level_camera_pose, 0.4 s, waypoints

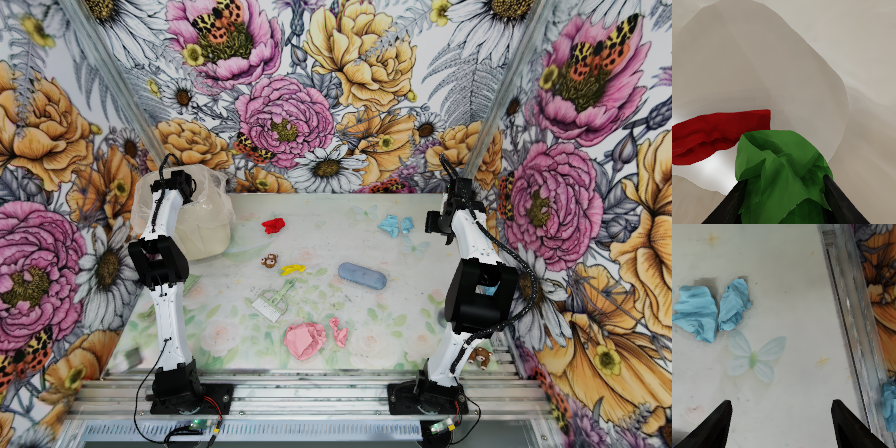R 332 722 580, 11 87 48, 98 -1 -20, 71. L -478 810 658, 3 98 20, 51 -19 84, 49. Camera 878, 0 77 64, 100 0 0
R583680395511587548598499480071 L381702415503598520551481584049

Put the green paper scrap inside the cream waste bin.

R583680395511587548598499480070 L381703413506598517550482585010
